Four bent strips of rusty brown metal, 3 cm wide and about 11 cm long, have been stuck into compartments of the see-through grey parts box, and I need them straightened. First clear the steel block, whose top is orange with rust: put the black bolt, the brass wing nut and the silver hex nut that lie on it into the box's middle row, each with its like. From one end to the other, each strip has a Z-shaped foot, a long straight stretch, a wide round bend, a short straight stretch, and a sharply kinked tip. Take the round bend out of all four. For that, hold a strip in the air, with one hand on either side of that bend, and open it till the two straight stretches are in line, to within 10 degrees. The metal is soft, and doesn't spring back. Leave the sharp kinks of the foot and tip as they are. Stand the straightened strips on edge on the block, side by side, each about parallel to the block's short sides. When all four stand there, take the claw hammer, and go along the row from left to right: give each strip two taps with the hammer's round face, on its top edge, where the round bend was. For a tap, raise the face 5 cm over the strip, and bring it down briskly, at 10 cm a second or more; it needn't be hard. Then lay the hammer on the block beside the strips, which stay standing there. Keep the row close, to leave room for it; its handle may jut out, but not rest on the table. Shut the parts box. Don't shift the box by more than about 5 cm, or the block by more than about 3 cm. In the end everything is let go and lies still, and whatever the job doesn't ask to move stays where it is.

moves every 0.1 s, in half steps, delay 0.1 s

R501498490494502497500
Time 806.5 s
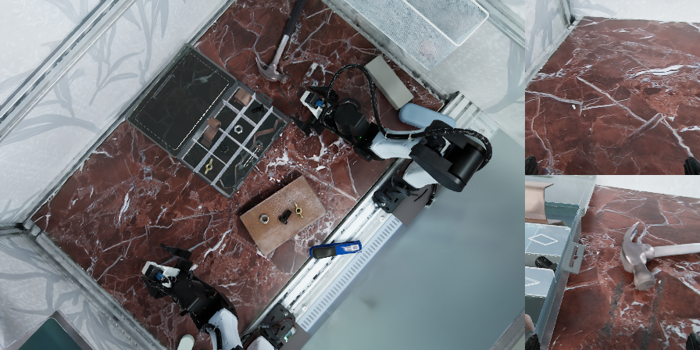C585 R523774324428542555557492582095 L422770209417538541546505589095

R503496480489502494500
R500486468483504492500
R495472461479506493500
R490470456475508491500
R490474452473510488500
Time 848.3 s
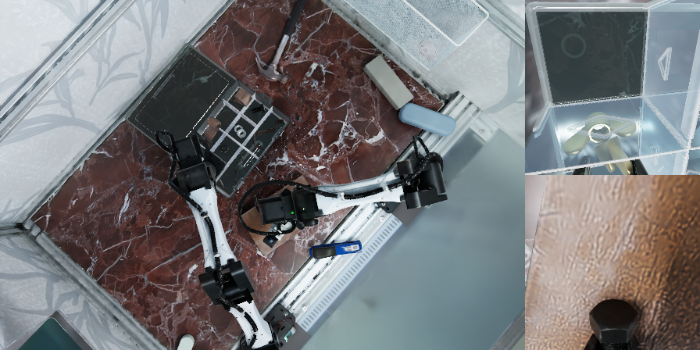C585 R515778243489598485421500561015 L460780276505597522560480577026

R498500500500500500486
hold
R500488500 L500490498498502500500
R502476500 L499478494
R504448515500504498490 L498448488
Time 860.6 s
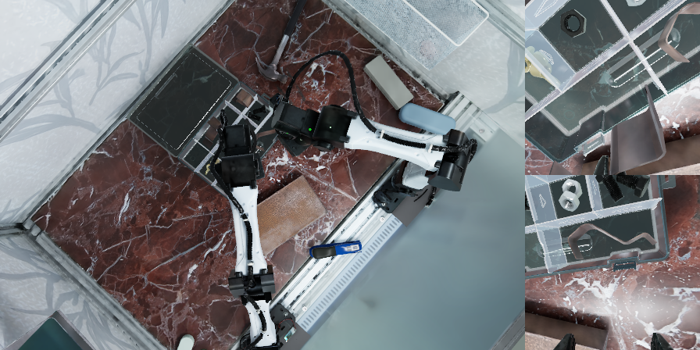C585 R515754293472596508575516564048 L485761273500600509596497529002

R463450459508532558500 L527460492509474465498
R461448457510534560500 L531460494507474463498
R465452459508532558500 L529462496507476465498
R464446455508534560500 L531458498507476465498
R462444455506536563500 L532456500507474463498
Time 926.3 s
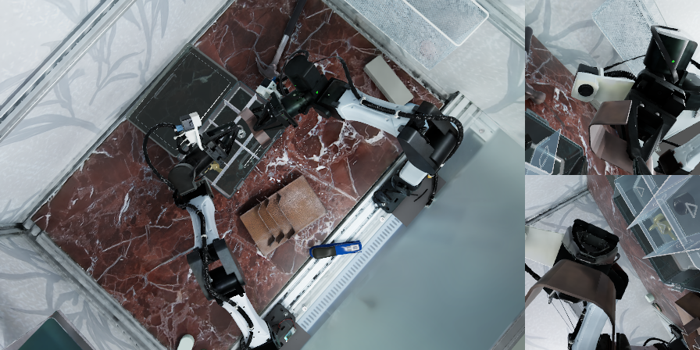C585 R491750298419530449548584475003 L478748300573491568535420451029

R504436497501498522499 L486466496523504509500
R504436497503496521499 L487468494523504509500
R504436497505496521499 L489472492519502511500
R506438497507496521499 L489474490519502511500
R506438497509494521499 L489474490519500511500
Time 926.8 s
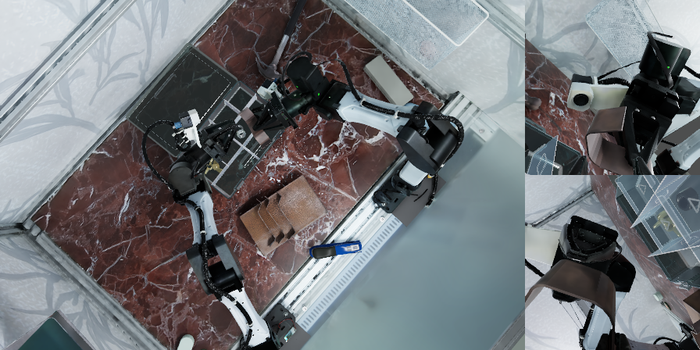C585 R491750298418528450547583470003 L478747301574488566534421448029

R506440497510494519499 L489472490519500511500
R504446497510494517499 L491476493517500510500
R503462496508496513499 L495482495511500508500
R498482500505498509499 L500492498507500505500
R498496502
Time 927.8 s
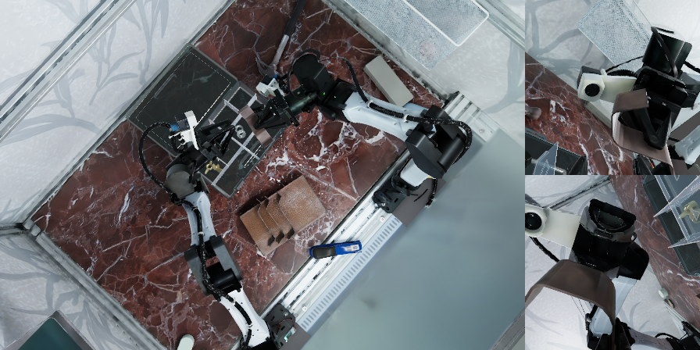C585 R492741297417522449539589474003 L476744300575487565537428442029

R500506502
R500506502
R500506502
R498506500
R500494500 L503496504498504498500
R500480500 L509492507501506496500
R500480500 L518482515503512494500
R498480502 L530482518505518491500
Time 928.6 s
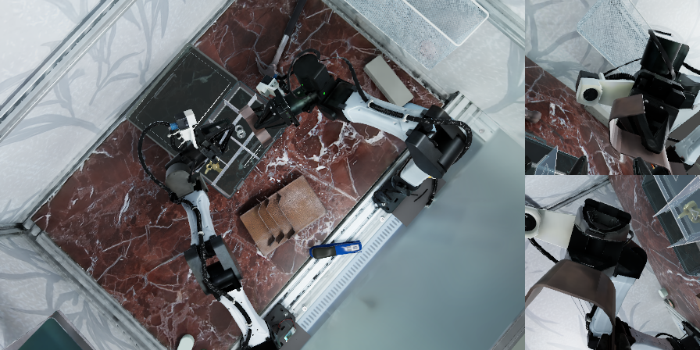C585 R492741297417522449539588474003 L476742301575486565538429441029

R498480502 L530488514501516492500
R498480502 L537492511499512492500
R498480502 L533494508495508493500
R498480502 L527490512499504496500
R498482500 L522494513
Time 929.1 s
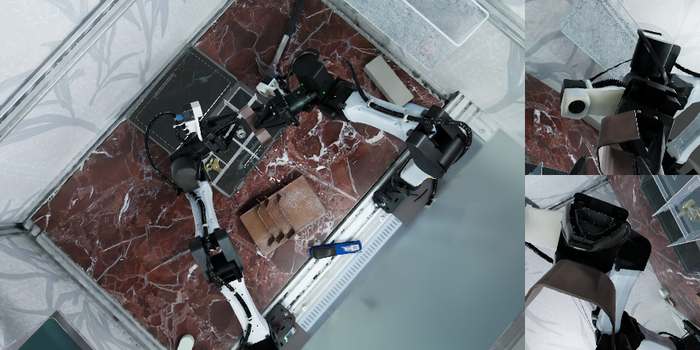C585 R492741297417522449540588473003 L480740304579482559531430436029

R500486500 L518500515495502495500
R500492500 L516502518495500495500
L513500520
L514504518497498496500
L510504517497496496500
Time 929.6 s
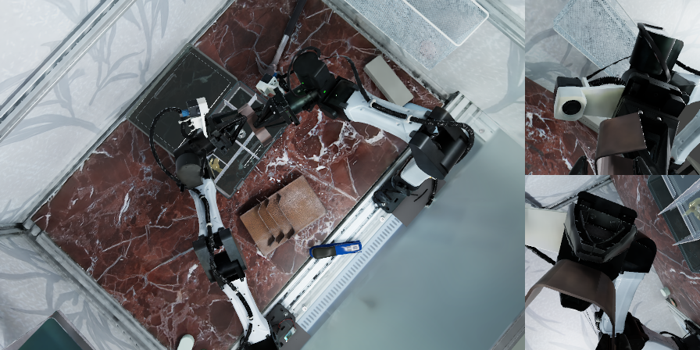C585 R492739297417522449539588474003 L484738305580482556530430435029

L508504517497496496500
L502504514497496496500
L500502512497496496500
L501500510497496496500
L501500510499496496500
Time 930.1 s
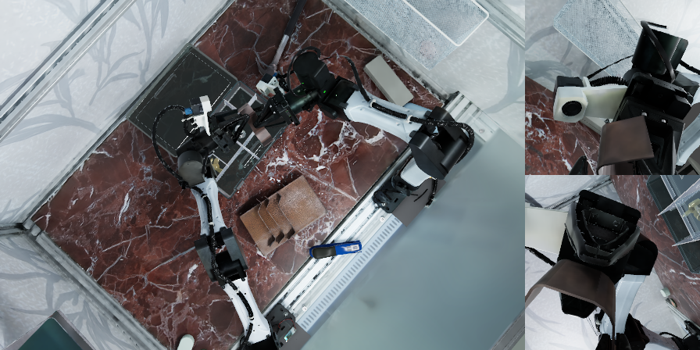C585 R492739298417522449539588474003 L486739307581482556530430435029

L501500510499496496500
L501498508
L501500504
hold
hold
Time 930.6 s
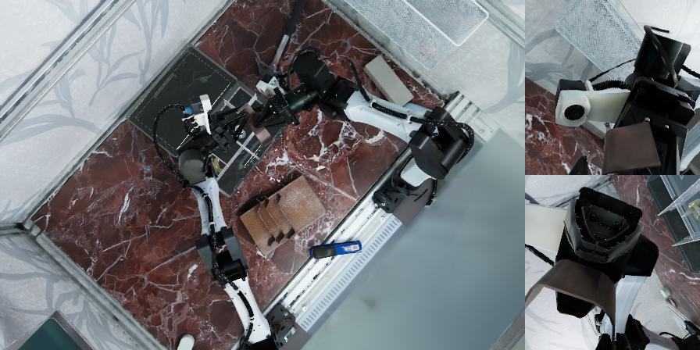C585 R492739298417522449539588474003 L486739308579482558530429436029

hold
hold
L498504502500500500482
L497506504500500500482
L497506504500500500478
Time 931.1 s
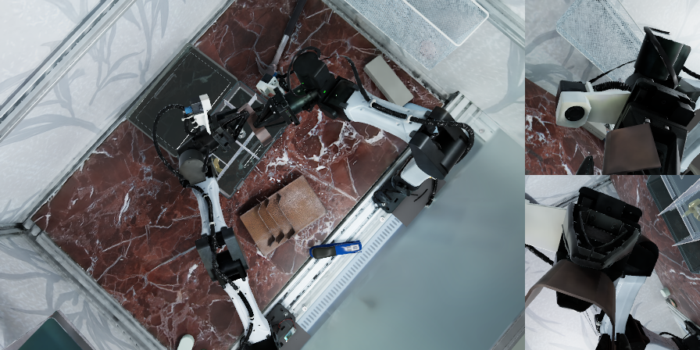C585 R492739298417522449539588474003 L486738308579481558530429436017

L498504502500500500488
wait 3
R500502500504500501499 L500500498498502500497
R500504500506498503499 L500500498496502499497
R502506500513498510499 L500500498491504495497
R502508498522496515499 L500502498485506490497
R504512499531494522499 L500502500480506485497
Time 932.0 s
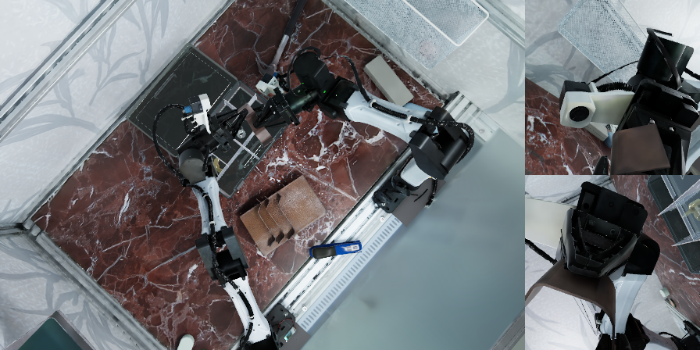C585 R492739298417522449539589475003 L485739309579481559529428437003

R504516497537492527499 L500504498474508482497
R506520497540490530499 L500506498472508480497
R504518499542490530499 L500504498470508480497
R504520499544490532499 L500504498470508480498
R504522501544490532499 L500506498470508480498
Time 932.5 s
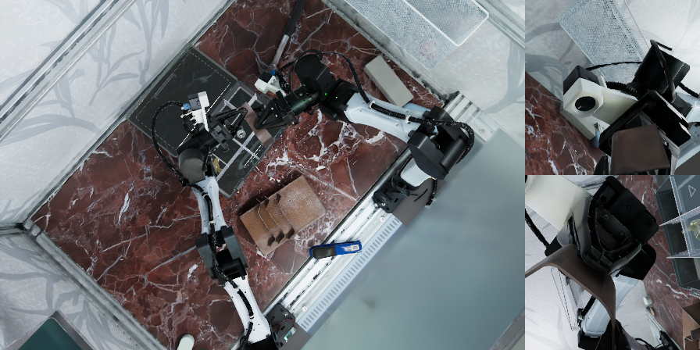C585 R492740297416521450527596494003 L485739309579481559521419446003

R504522503544490534499 L500506500468508480498
R503522504544488534499 L500508500469508478498
R501524504544488534499 L500510500467508477498
R501524506544488532499 L502510500467508477498
R503522506537492527499 L502510500472508482498
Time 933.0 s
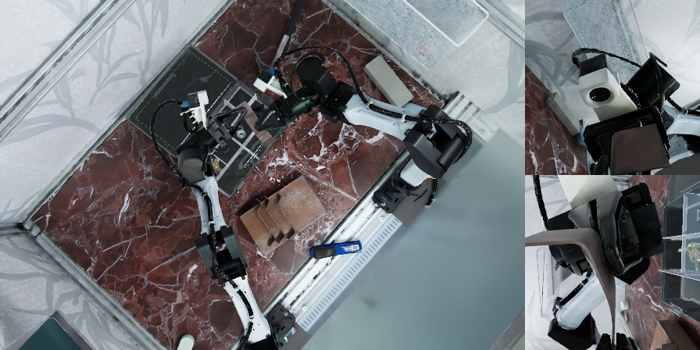C585 R492742297416519449512598515003 L485739309579481559511411456003

R503520504529494522499 L504510501478506485498
R503518504520496517499 L504512501483506490498
R503518504513496512499 L504512501487504492498
R503518504509498507499 L504514501489504494498
R503516504505498507499 L504514501491502495498
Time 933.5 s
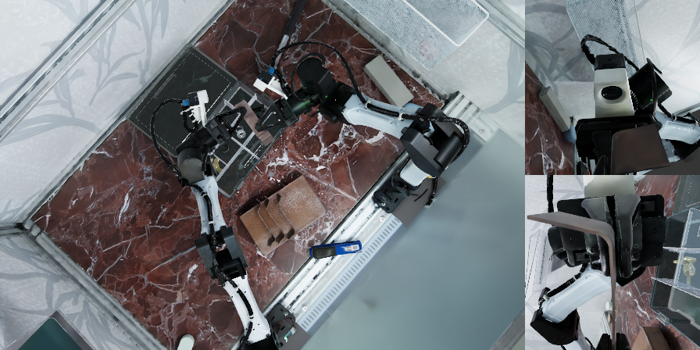C585 R492743297416517449501595530003 L485738309579481559504407464003

R503516504505498505499 L504512501492502497498
R503514504 L504512501494502497498
R504510503 L504510499
R504508503 L502506498
R502506500 L502504498
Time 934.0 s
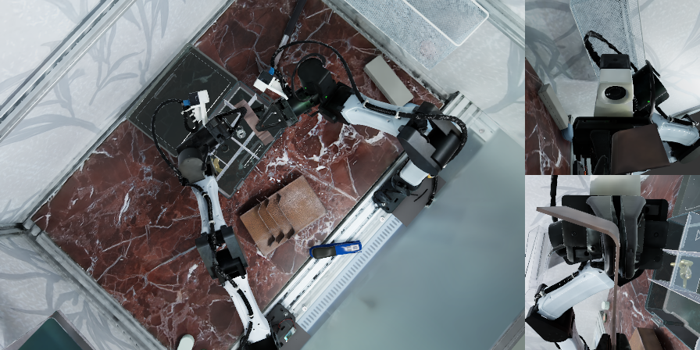C585 R493744297416516449498594533003 L485739309579481559501405467003

R502504500 L502504498
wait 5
R500502500498500498523
R500502500498500498523
R498502500498500498516
R497502494 L496492501
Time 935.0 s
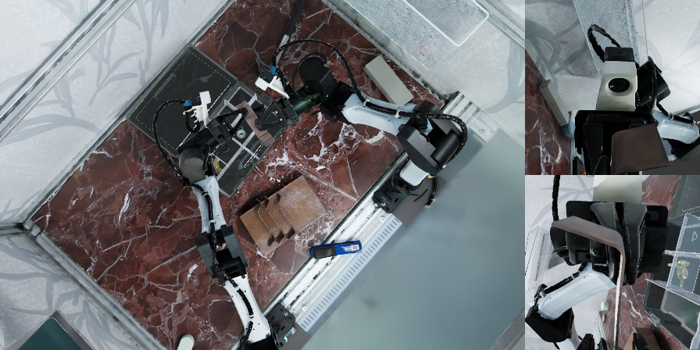C585 R493744298415516449498594533024 L486741309580482558501405469003

R497502492 L496490501
R497500494 L496490501
R508500501 L496490501
R517500506 L496490503
R540496519 L496492503
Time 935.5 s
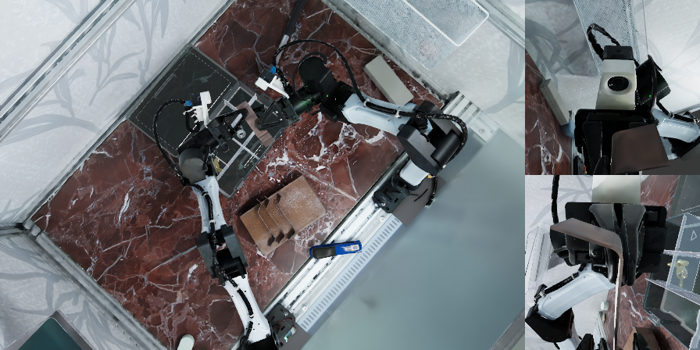C585 R493745299415516449498594533024 L486741309580482557501405469003

R559490530 L496492503
R559496544501504494500 L496496503499490504498
R548498545503508490500 L496498503497486510498
R526510548506514485513 L499500492490480515498
R511518554509520481513 L502478482493478521498
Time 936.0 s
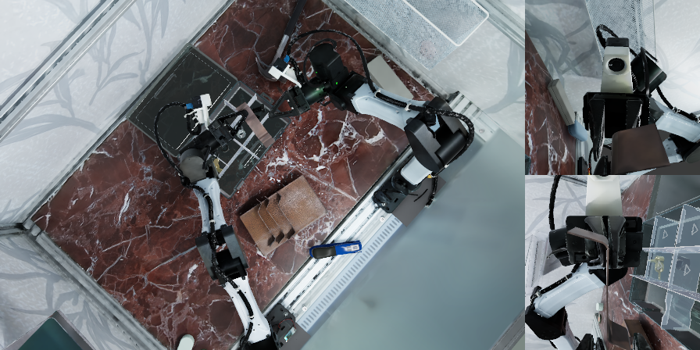C585 R501748308414521454505595532027 L486747309578486561502403474003

R505530567509526475507 L507464463496476528498
R502544577508530471500 L510468453498478532498
R501546569506526473500 L510482455496482528498
R505552571504528472500 L510498453492486527498
R506552575506528471500 L511508447488486527498
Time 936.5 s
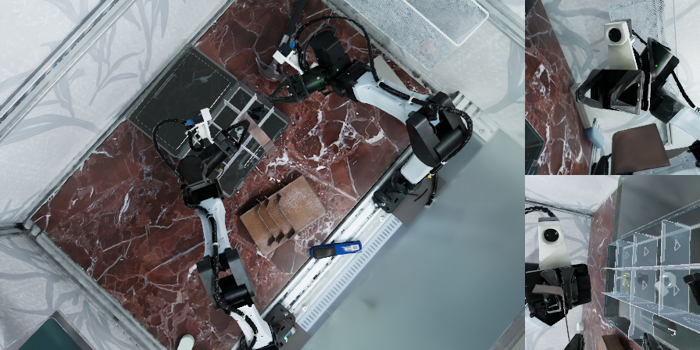C585 R501753320412534468522591535037 L486745302569500573518403483002

R506546577508528473500 L514508441487488524498
R507546584508530473500 L516494440487490524498
R509548584508530473500 L514486439488492527498
R511548584506530473500 L516488438487494524498
R511548586506530473500 L517492436485496524498
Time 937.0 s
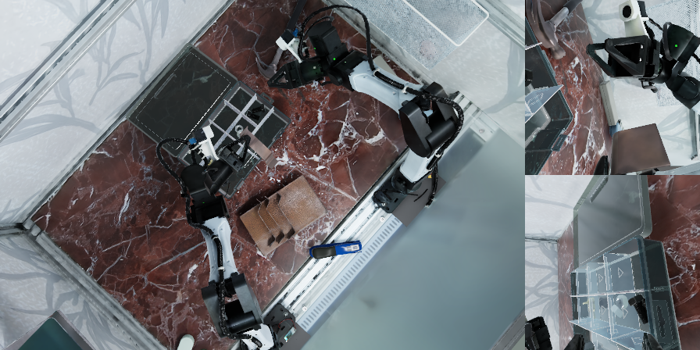C585 R502762334414549485542584534037 L487749292559518579532405498002

R512548588506530471500 L517496436483496524498
R513548586506530473500 L517498436481498522498
R512548588506532469500 L516498427476498525498
R514550589506536467500 L517500421474498527498
R513536568506530473500 L515498433479500519498
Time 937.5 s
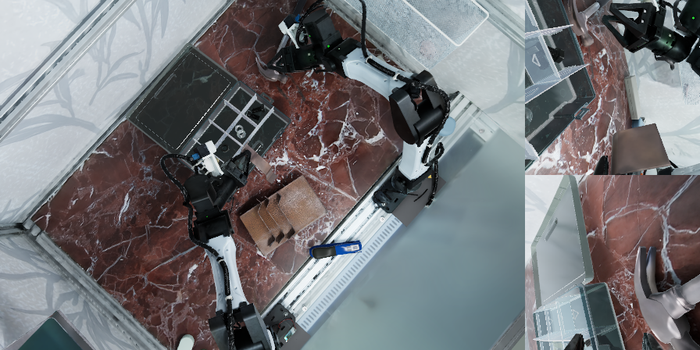C585 R502771350422563501561574529037 L487749282549536579545411512002

R515528550504534470500 L515502429475502521498
R517522539505538466500 L514506423469502522498
R512514530507544463500 L514508411462502527498
R508510517507546461500 L514500407460502529498
R509512505508548459500 L510496409460504529498
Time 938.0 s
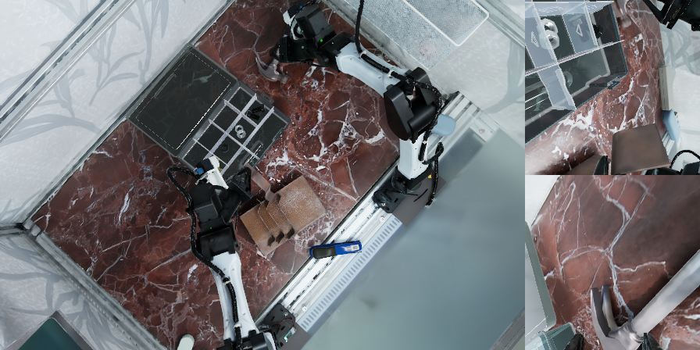C585 R505775360438576519578559519037 L488751270539557572557423530002

R513508506508548459500 L506496412458504529498
R519506511510550457500 L504496412456506530498
R522506513510552457500 L506500410452506530498
R527510510508552457500 L508502410450508528498
R529512506508552457500 L506504410450508528498
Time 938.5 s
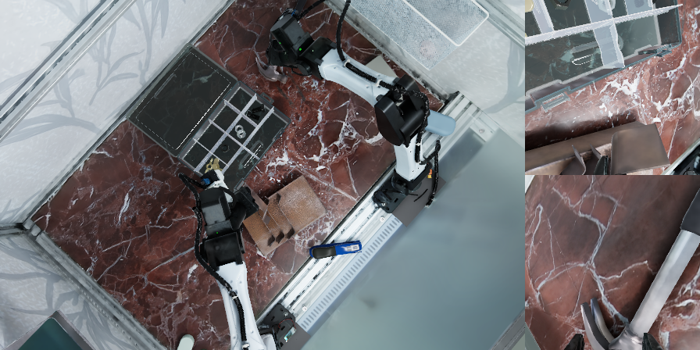C585 R503775360463586536592538503037 L487753258525581554570447548002

R532510502508550455500 L506510412448508525498
R534508501510548457500 L505518416446508523498
R536506499507538465500 L505518432458506515498
R539506497506534469500 L506524438458506513498
R538504499506532469500 L506524440460506511498
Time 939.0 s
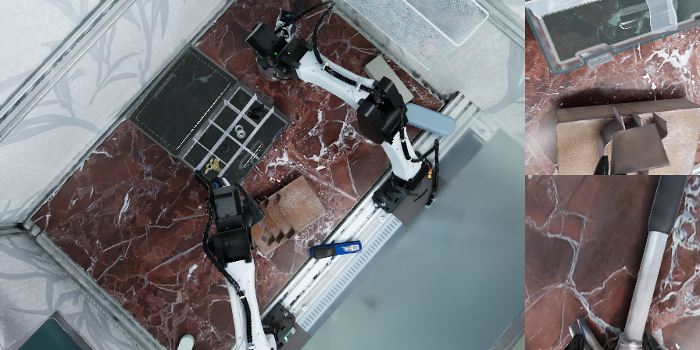C585 R503776361490589545597519483037 L487754248511595531578473556002

R531502498508530471500 L509518449464506511498
R525502493505524474500 L510514455471506506498
R528502490505522476500 L510510459471504504498
R527500494505520476500 L509510461471504504498
R525498497507522477500 L511510463471504506498
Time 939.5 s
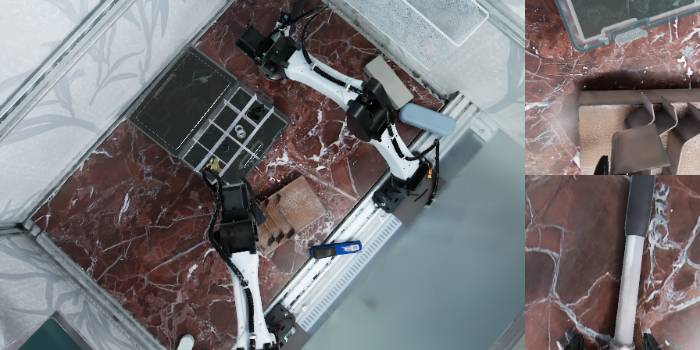C585 R505776361506588548596509472037 L487758243504599516581488558002

R523500495507522477500 L512512459471504506498
R521502493505518476500 L511510461473502503498
R521502491505516478500 L509506465478502501498
R523500493504512482500 L508502469482500500498
R525500491504510484500 L510498471484500498498
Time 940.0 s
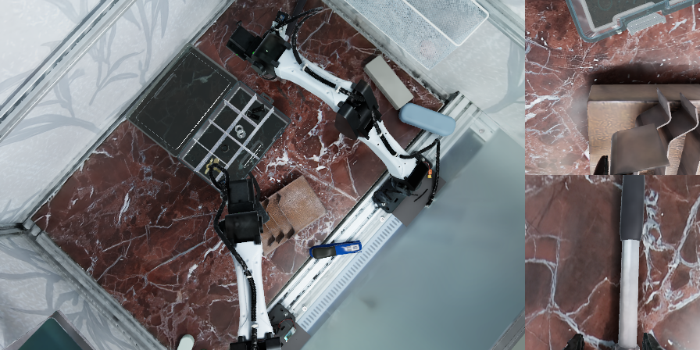C585 R504776362515586549594504465037 L487761241499600506583498556002

R525500493504508486500 L512496473486500496498
R519498494506506489500 L511496475489498494498
R517498496505506491500 L511498475489498494498
R512500498503504490500 L511498477489498494498
R510500497503504494500 L510498483493498495498
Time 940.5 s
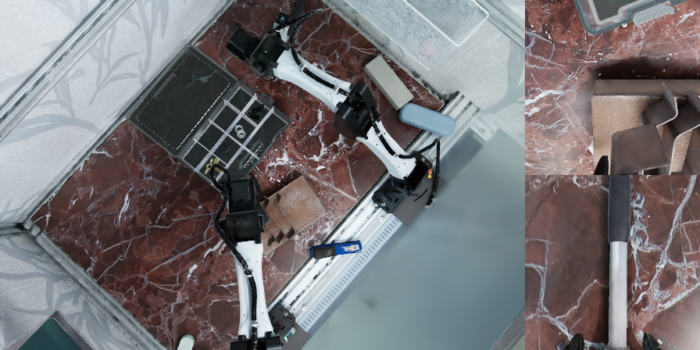C585 R506775361520585549593500462037 L488760240498600503583500556002

R506502499 L507500491495500495498
R504502499 L507502495
R502502498 L504500499
R502502498
hold
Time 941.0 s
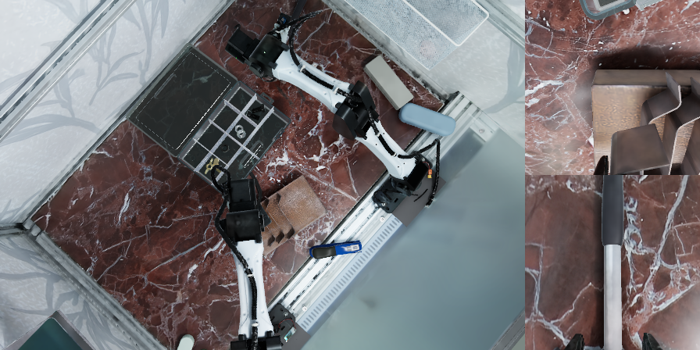C585 R507775361522584550592499461037 L489760238500600500582500557002

hold
hold
hold
R498496500
R498496500 L499510506504500503498
R498496500 L499520508505498505498
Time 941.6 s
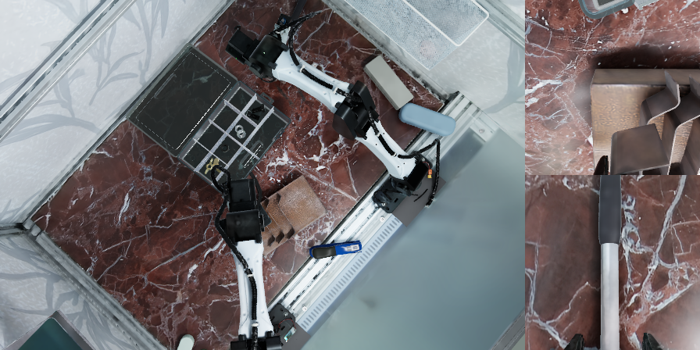C585 R507776361523584550592498461037 L489760238501600500582500557002

R496494501 L499536508
R496494501 L497546504
R496492501 L494538503
R496492501 L494536503
R496494501 L494534503
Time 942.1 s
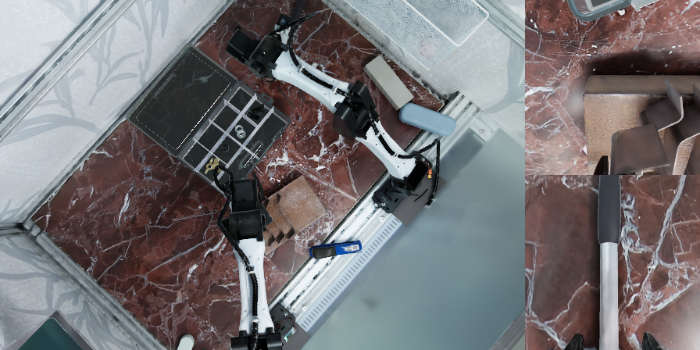C585 R507777361523584549592498461037 L490764239500600501582499557002

R496494501 L494536499
R498494502 L492530499
R498494502 L492528497
R498494500 L492528497
R498494500 L493530495
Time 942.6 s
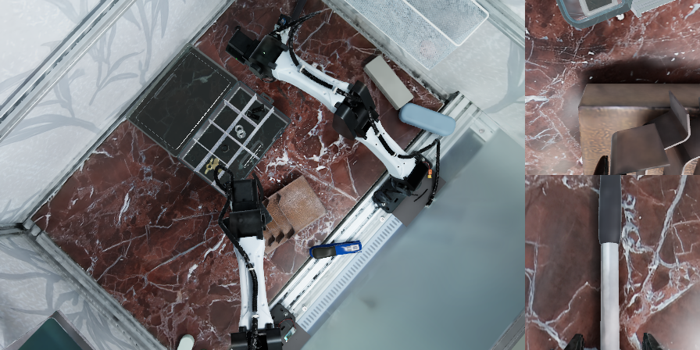C585 R507777361523584550592498461037 L489768240500600502582499557002

R498494500 L493530495
R498494500 L493524495
R498494500 L493518495
R498494500 L493514495
R500496500 L493514495
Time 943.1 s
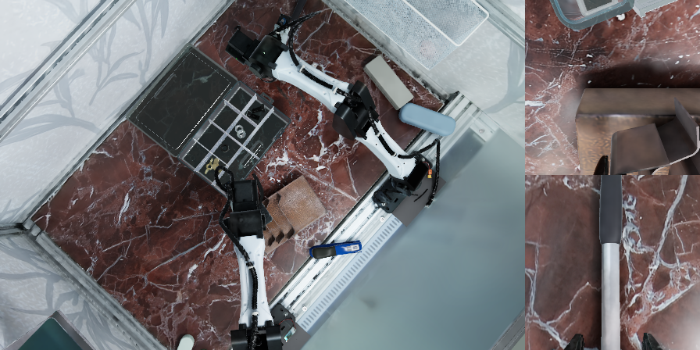C585 R507777361523584550592498461037 L489771240500600502582498557002

L493514493
L493510493
L494506497
L496502499
hold
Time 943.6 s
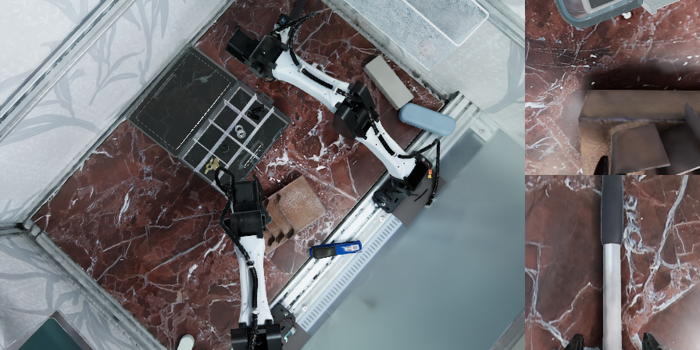C585 R507776361522584550592499461037 L489773239499600502582500557002

hold
hold
R502504498
R502504498
R502506498
R502504498 L500500498498500498514
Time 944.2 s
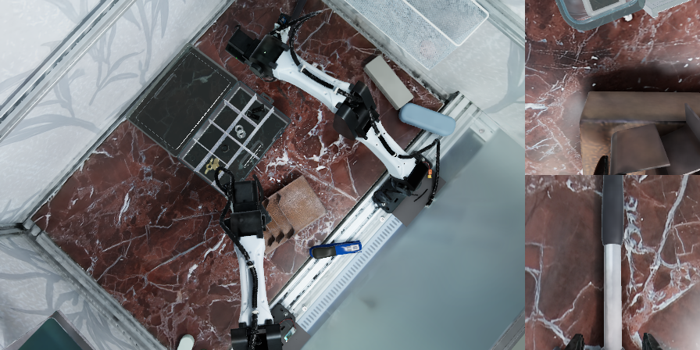C585 R507775361522584550592500461037 L489773239498600502582500557002

L500500498498500498511
L502500498498500498508
hold
hold
hold
L502488498
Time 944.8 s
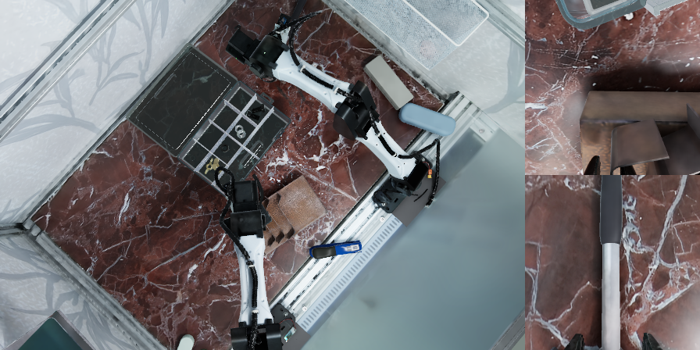C585 R507776361522584550592499461037 L489773239499600501582500557013

L502476498498502498500
L502452500
L499428504
L485424494501498504500
L468426482501496510500
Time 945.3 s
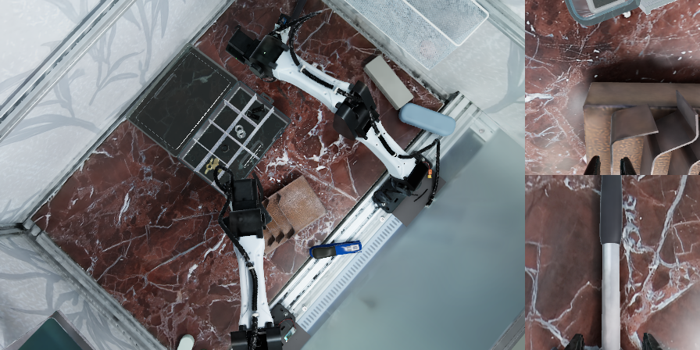C585 R507776361522584550592499461037 L489768239499600500582501557013

R500510502498500498500 L444436464500490516526
R499518504 L425436458501488522526
R499526506 L413434458504486527515
R499528508 L435446471505492523500
R498540512497500496500 L435446471505494523500
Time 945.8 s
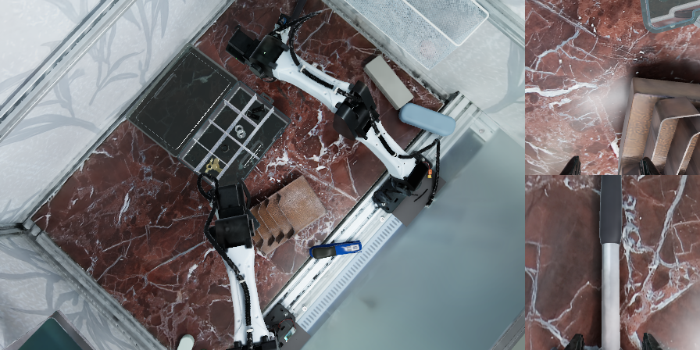C585 R507776361522584550592499461037 L479759234492600498577508564039

R502554514495500495500 L431446471505494523500
R504562519495500493500 L424442468505492525500
R504568517493500493500 L429442472507494525500
R506572519495502493500 L441446476505498521500
R507566521495502495500 L450452479506500517500
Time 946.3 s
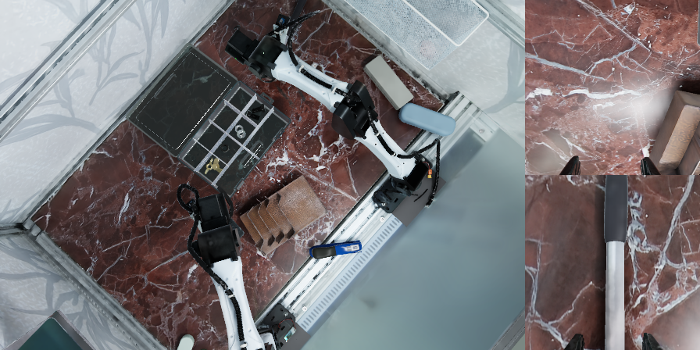C585 R506779362522584549593498462037 L468754228482598496571515569039

R507556521 L454456484506500515500
R508554519 L460458485506500513500
R508556515497502496500 L467460490506502513500
R511558512497502494500 L471462492506502513500
R513562512495500491500 L475464493507502511500
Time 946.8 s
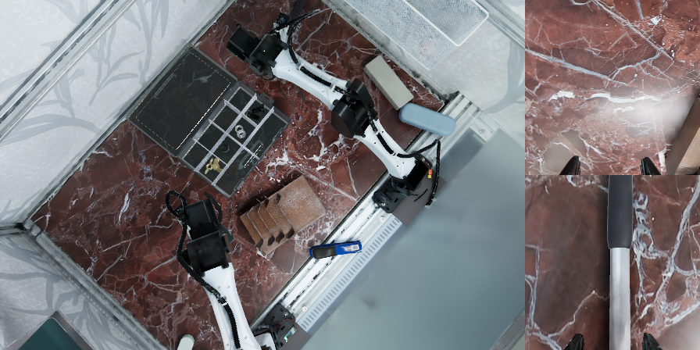C585 R506780364521584550592500462037 L462751225479598495569518570039

R514564514495502491500 L476466495507502511500
R516564516495502493500 L478466495507502509500
R516566516495502493500 L480466495507502509500
R515564512495502491500 L482468498507502509500
R511556510495502493500 L486470498507502509500
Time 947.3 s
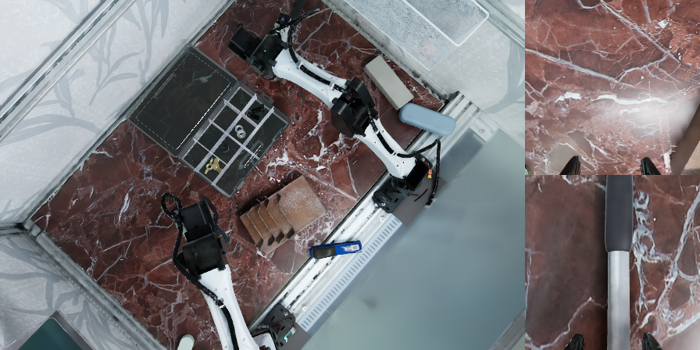C585 R507783365521584549592499462037 L460750224479598495569519570039

R509552507495500493500 L488470498507502509500
R509550507495500493500 L488470498507502509500
R509550507495502493500 L488470500507502509500
R511550506495502493500 L488474500507502509500
R509544505495502493500 L492484499505502507500
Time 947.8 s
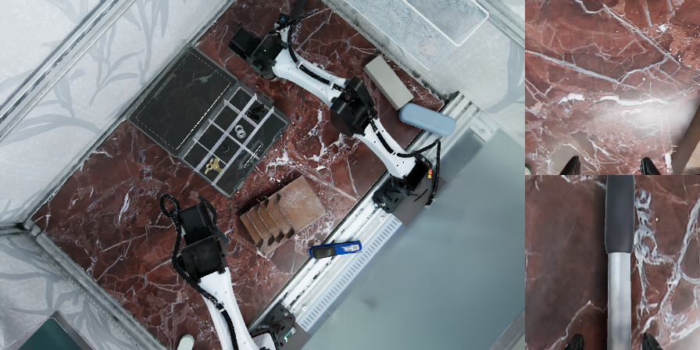C585 R508786365522584549592498462037 L459747224477597497569519570039

R505524505 L496496499
R499506504
R502506500 L498506502
R502506498 L500506502
R503506496 L500506502
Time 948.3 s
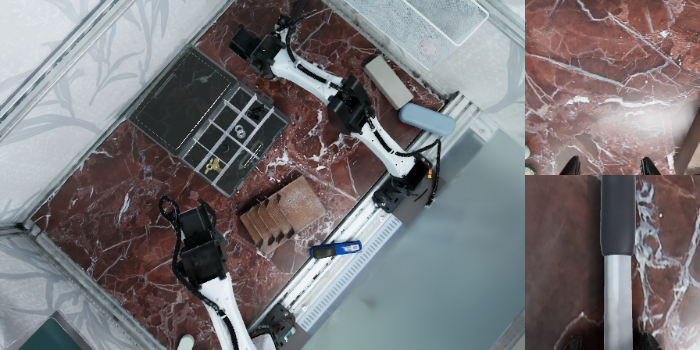C585 R508789366524584548592496461037 L458745223474597499569519570039

R503506496 L500506502
R503506496 L500506502
R502506498 L502506500
R502506498 L502506498
R503506496 L502506498
